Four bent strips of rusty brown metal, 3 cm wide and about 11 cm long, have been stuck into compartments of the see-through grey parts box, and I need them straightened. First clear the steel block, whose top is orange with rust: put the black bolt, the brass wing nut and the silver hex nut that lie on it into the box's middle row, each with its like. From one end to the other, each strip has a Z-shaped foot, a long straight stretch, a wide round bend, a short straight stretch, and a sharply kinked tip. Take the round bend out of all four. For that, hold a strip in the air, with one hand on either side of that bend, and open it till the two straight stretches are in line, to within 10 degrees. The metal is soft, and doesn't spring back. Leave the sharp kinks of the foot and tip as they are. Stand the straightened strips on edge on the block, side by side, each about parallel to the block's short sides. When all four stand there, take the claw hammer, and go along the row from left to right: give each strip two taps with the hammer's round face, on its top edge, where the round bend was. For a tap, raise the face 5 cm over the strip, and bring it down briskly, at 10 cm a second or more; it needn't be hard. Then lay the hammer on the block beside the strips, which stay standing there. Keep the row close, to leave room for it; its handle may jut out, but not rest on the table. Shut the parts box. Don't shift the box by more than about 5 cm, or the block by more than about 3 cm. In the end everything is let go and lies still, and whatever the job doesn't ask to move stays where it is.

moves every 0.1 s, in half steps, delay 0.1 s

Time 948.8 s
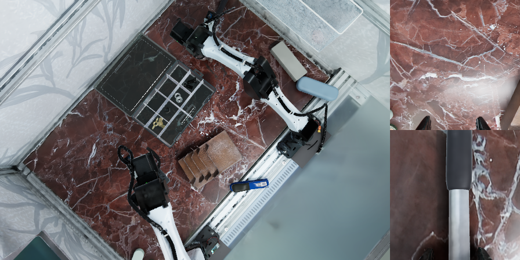C585 R508789366524584548592496461037 L458745224474597499569519570039

R502506498
R502506498
R502506498
R504508497500500500490
R504512497500500500490
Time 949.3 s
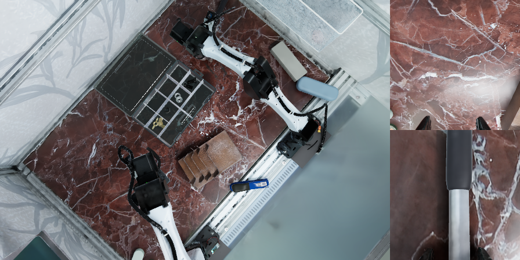C585 R508789367524584548592496461035 L458746224474597499569519570039

R507512495498500498468
R509512491496500497473
R509510491494500497484
R510512489494500497484
R510512489494500497485
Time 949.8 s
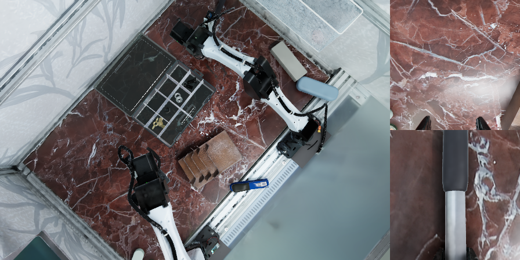C585 R508789367523584550592498461017 L458746224474597499569519570039

R512500485495500495490 L494504513505498495540
R514486484495500495490 L488508527511498491540
R518460474494500497490 L473514553522496487536
R519432466496498501490 L462516576531494482516
R519420464 L463512578533496482509
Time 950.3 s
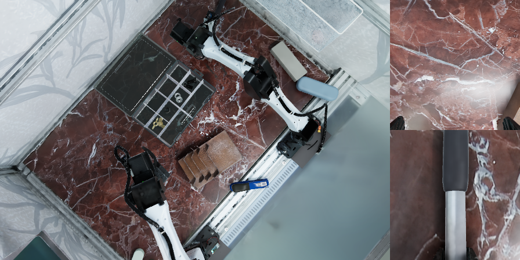C585 R508789367523584550592498461017 L457748225477597500568516572086

R508400453496494512490 L465508584537498483500
R497378447501492522490 L469504585537498483500
R488356438504488533490 L464504590539498483500
R469360458510490534490 L474498571532500488500
R456368484516492534490 L487494551523502493500
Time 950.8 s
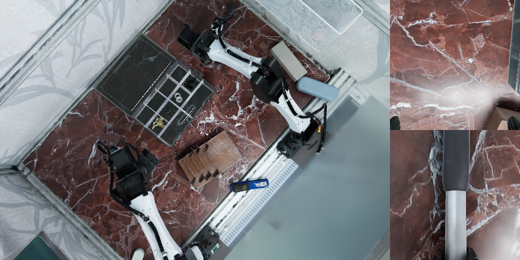C585 R516786356525588540593490464017 L448753237487598516564495577094

R450370483521490539490 L484492556525502491500
R456366464520488545490 L472498571532500488500
R462366469521488541490 L471498563528498490500
R453362490525492540490 L480494546521500493500
R443362488526490546490 L481492554525498491500
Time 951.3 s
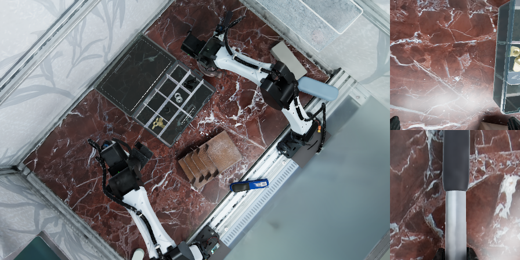C585 R515781346515592537595497468017 L444756244493596525562484577094

R454380496525494540490 L483486550523500493500
R458376470520490543490 L471494565530496490500
R445364456521486551490 L464502574532496486500
R448366467522488547490 L471496565530496490500
R441360460521488553490 L468496570532496488500
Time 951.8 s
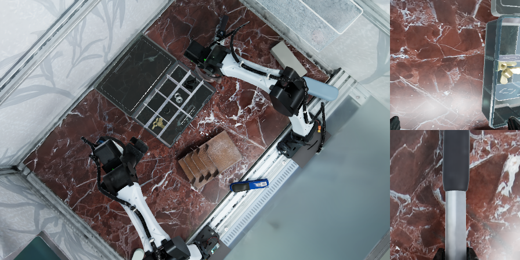C585 R513777339504593537596506473017 L440759250497594534559474576094

R433364457521488557490 L468492574534496486500
R437370441518486561490 L460496587540494485500
R441376460519490555490 L466494570532496488500
R433372459518490559490 L468494570534496486500
R435378485521496553490 L478480558529498492500
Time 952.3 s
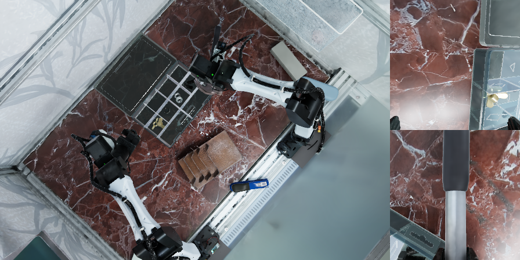C585 R510772326488593535597519482017 L435763259503589545553460575094

R434378469519494557490 L471482567534498490500
R427374454518492563490 L466486574536496489500
R432376463516494559490 L471486565532498490500
R427368456516492563490 L469490566532498488500
R430372481516496559490 L479482552527500492500
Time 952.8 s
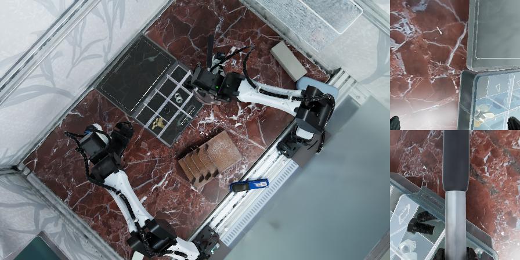C585 R507770316477591533595529488017 L430766267506583555547449572094

R439378492517500555490 L482474546525500495500
R434376477514496558490 L477478551527498492500
R427372456514492564490 L469484566534498488500
R431372458514492562490 L470486559529498492500
R430370477512496558490 L480486542523500493500
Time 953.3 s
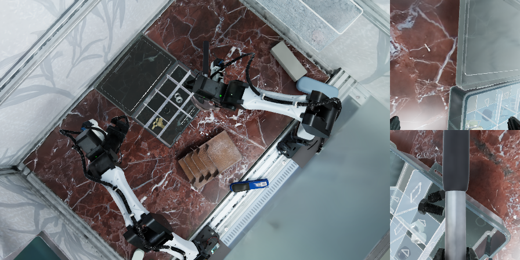C585 R505769308468589531593537492017 L427768274509577563542440568094

R425366476512496564490 L480480548525500493500
R431370487512500560490 L482470546527502496500
R437372486513498556490 L480474542525502497500
R428366466510494562490 L478482545527500494500
R431366475510496562490 L478480543525500495500
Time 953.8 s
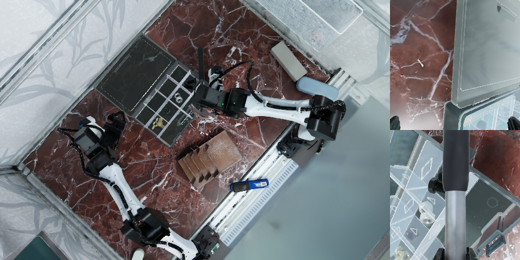C585 R502768302461587529591542495017 L424769277510573567539435565094

R436368483510498558490 L481478538523502497500
R438368498511502554490 L488474527518504498500
R432364479510498562490 L480472542525502495500
R434366479510498562490 L480472542525502497500
R436366483510498560490 L483474536520502499500
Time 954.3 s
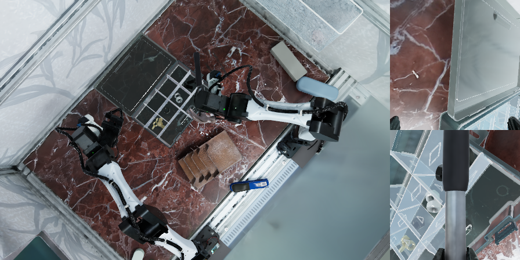C585 R500768297455585527588547497017 L422771281511569572535430562094

R438364498511502556490 L491476523516504498500
R438364508511504554490 L491470521516504500500
R443366506511504554490 L491468521516504500500
R443366506511502552490 L491470519514504502500
R434366479508498560490 L483482534521502497500
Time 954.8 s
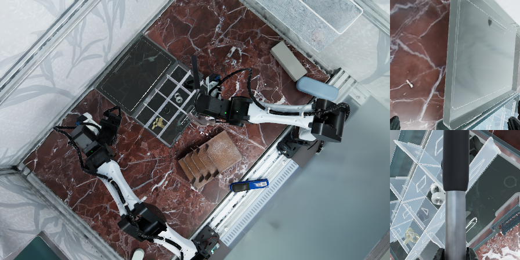C585 R499766295451583527586551498017 L421770283512566574534427560094

R439382476507496553490 L484492532517500496500
R438404451505490553490 L479508538519498490500
R444430438502488549490 L477516539520496487500
R445442426500486548490 L471512549524496487500
R453442441500490544490 L477504539519496490500
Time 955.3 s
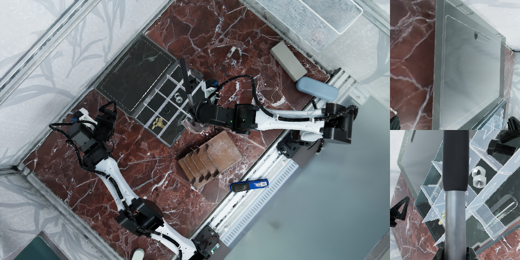C585 R492756286434572524574567504017 L417771290514557581530420551094

R449428443500490548490 L479498538519498490500
R445418442499490554490 L479492538521496491500
R441412428496486558490 L474494543526496489500
R447416441497488552490 L480498532519496490500
R448412439495488554490 L485500524515498492500
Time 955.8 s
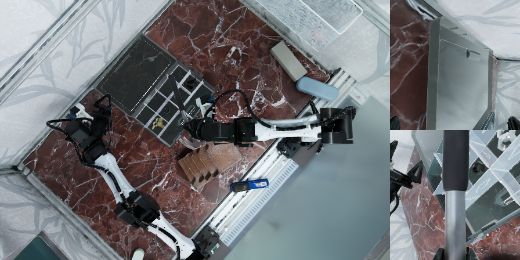C585 R488756271424564516565575510017 L412774297515546588522412542094

R446412436495488556490 L489494519513498496500
R447414426495486556490 L489488519512498498500
R452420435495488552490 L490488515510500499500
R453426445493490550490 L492490511508500499500
R457434460494492546490 L495494507506500499500
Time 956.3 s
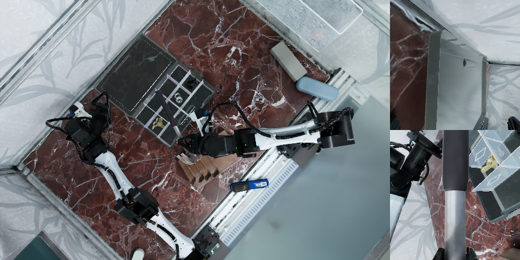C585 R483751258414550506551585515017 L410775300515540590518409537094

R462440465494492542490 L496498503
R466440465493492539490 L496498503
R468438467493492539490 L496498503
R470436470493492539490 L496498503
R471438476495494536490 L497496504
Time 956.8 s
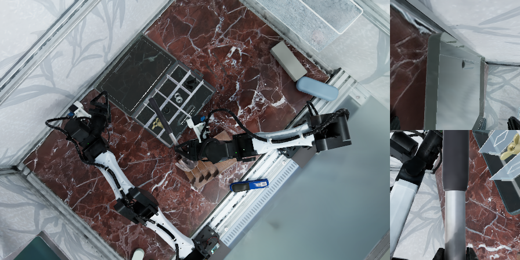C585 R480750252410543501542589516017 L410775300516539591517408536094

R473442476495492534490 L497496504
R475442474495492534490 L497498504
R475444473495490534490
R477444473495490534490
R479444479496492532490
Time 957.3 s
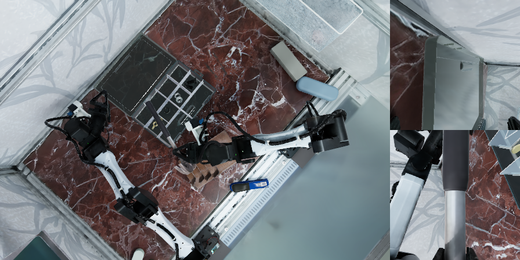C585 R479749249408539499539591516017 L409775301515538591518408535094

R482444483496494530490
R482442487496494528490
R483444488496496528490
R483444488496496528490
R483446490497496526490
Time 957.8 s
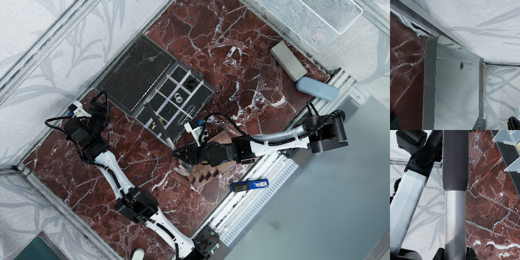C585 R478749248407537498537592516017 L409775301515538591518408535094

R485452492497496524490
R487458494497498520490
R488464496496500518490
R492472499496500514490
R494480499497500510490
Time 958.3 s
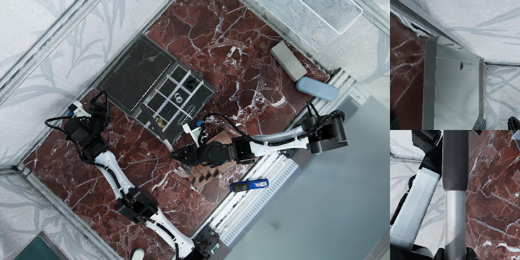C585 R477745247405530496529595516017 L409775301515538591518408535094

R498488500
R500496500
hold
hold
hold
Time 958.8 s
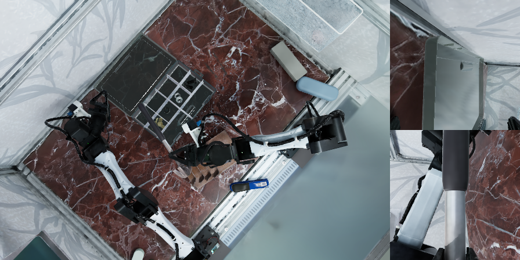C585 R476742246404526495525596515017 L409775301515538591518408535094

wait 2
R496500501
R492498501500500502490
R490528501
R490558501
R494580503
R499590504
R497580504
R496564503499502508490
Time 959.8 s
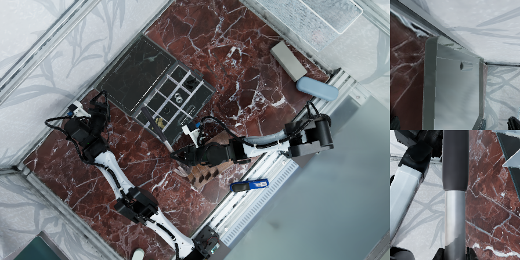C585 R476758246404529495528595515017 L409775301515538591518408535094

R497552506
R505516507503502492490
R511482510506502483490
R513444510509502481490
R509404509508500485490
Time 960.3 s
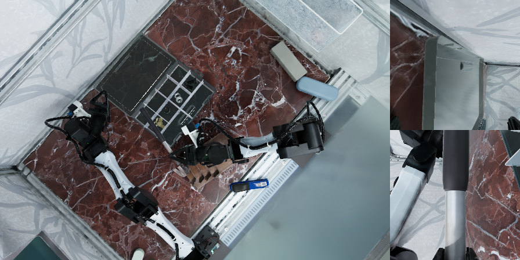C585 R475759246403524494523597513017 L409775301515538591518408535094

R497388506504500497490
R492390503501502506490
R495460505
R499530506
R499568506502502498490
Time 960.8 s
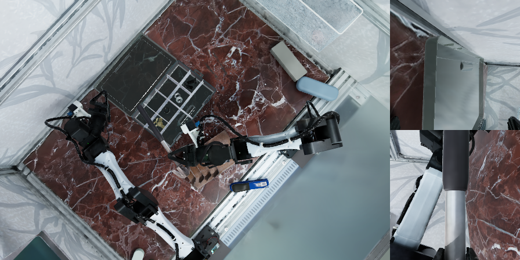C585 R475745246403524494523597513017 L409775301515538591518408535094

R499594506
R501598506503502496490
R499582506
R497550506503500504490
R505510507505500495490
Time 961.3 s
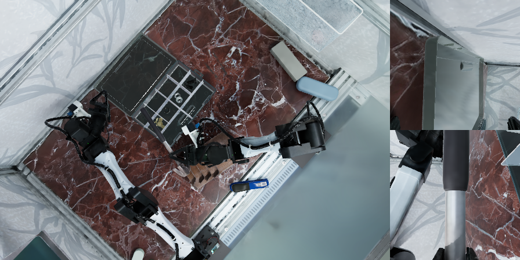C585 R474759246403522494522597512017 L409775301515538591518408535094

R511472510508502483490
R536436505509502481490
R553400497508502487490
R564390486504502499490
R571408481504502503490
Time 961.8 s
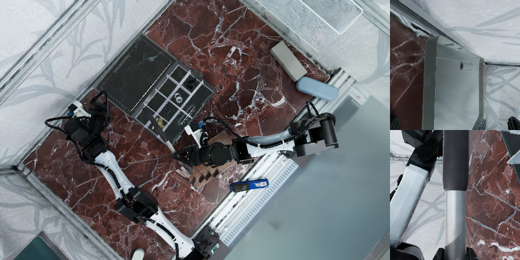C585 R479750245404526494525596513017 L409775301515538591518408535094

R551492493504504499490
R529568506505506491490
R508610515506508489490
R500610514503506492490
R496588512502506500490
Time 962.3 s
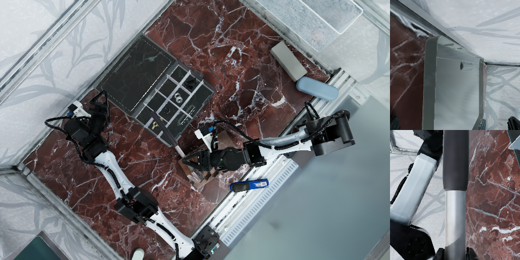C585 R487753242404527493526595515017 L409775301515538591518408535094

R494562511499504508490
R496548512501504506490
R504514513505504495490
R512480514510504483490
R512442516511504481490
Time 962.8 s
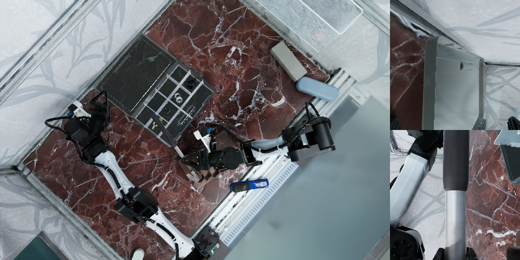C585 R486759241402521493520597512017 L409775301515538591518408535094

R506402515508504487490
R494392511504504497490
R491404509504504503490
R495482509
R499548510505504495490
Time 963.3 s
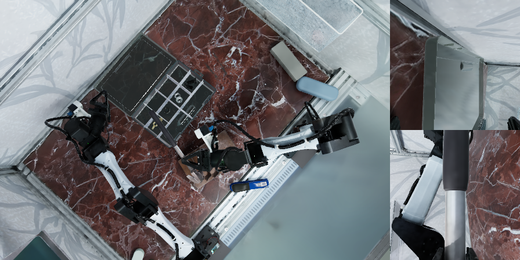C585 R486743242403522493521597513017 L409775301515538591518408535094

R498582512504504497490
R500600512505504495490
R500594512504504497490
R497570510
R497548510503504504490
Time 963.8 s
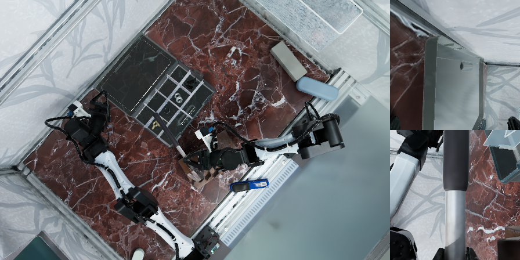C585 R487759242404526493525596514017 L409775301515538591518408535094

R504510513507504495490
R510472515510504483490
R525436522511504481490
R533398525508504489490
R533392525
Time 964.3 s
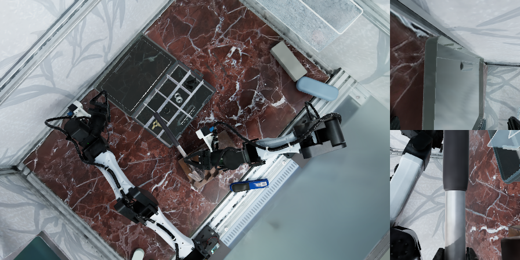C585 R489755243404527493525596514017 L409775301515538591518408535094

R533410523504504503490
R520486519504504499490
R508550513504504497490
R502592512505504495490
R501606510505504495490
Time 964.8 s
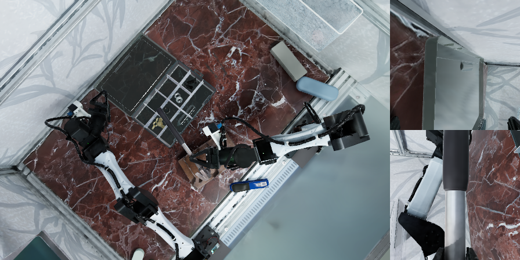C585 R493742244403521493520597512017 L409775301515538591518408535094

R498590512504504499490
R495562509501504506490
R495546509503504506490
R504512513507502495490
R512480516510504483490
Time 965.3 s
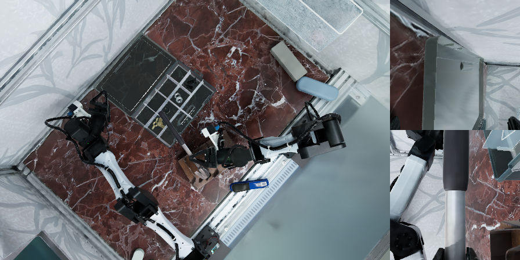C585 R492759244402520493520597511017 L409775301515538591518408535094

R512440514511502481490
R506400513508502489490
R495394509504504499490
R491412507504504501490
R495492507504504497490
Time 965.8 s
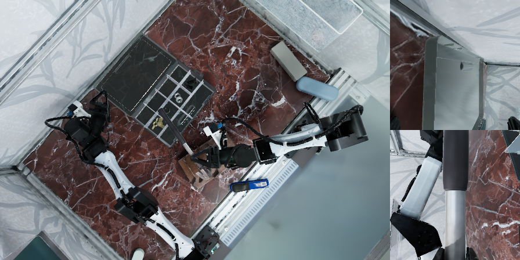C585 R493744244403522493521597513017 L409775301515538591518408535094

R496556512505504493490
R498586512505504495490
R500602512505504495490
R501590510504504497490
R495566509501504504490
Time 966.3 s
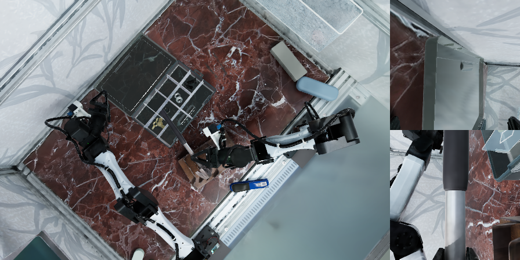C585 R494755244404528493527595514017 L409775301515538591518408535094

R495546509503502506490
R502508512506502497490
R512470514510502485490
R528430520510502483490
R535388523507502493490
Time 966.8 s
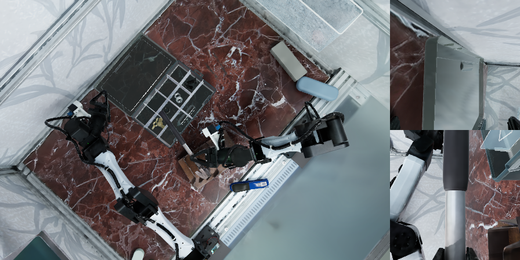C585 R493759244403523493522597512017 L409775301515538591518408535094

R522406519
R506450513504504497490
R497502510506504489490
R497524510508504485490
R495512509506504489490
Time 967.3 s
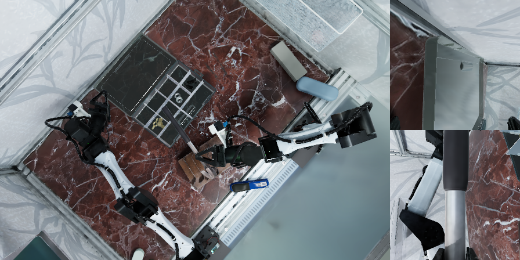C585 R498743246403523493522597513017 L409775301515538591518408535094

R493502509505504495490
R493494509
R493488509
R495490507
R497494504
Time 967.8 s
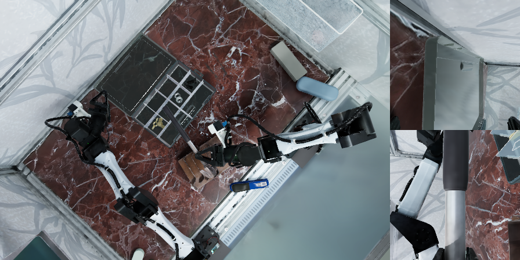C585 R498745246404527494526595515017 L409775301515538591518408535094

hold
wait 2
R513490506
R528482514
R528512514
R523544509
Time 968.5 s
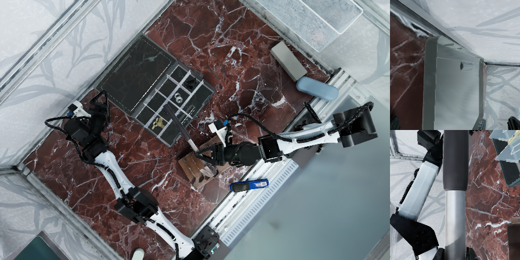C585 R498744248404526496526595515017 L409775301515538591518408535094

R518588502
R514584498
R512578498
R506558497497496510490
R504562497494496513490
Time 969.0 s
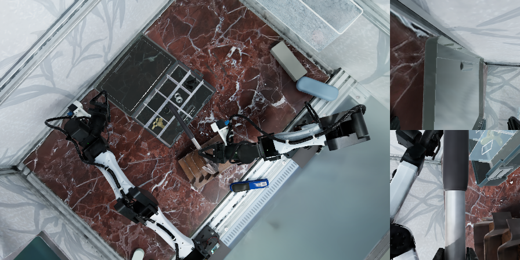C585 R500758249405531497530594516017 L409775301515538591518408535094

R508556497497496510490
R520508501
R526460503503496490490
R520396503
R512362500
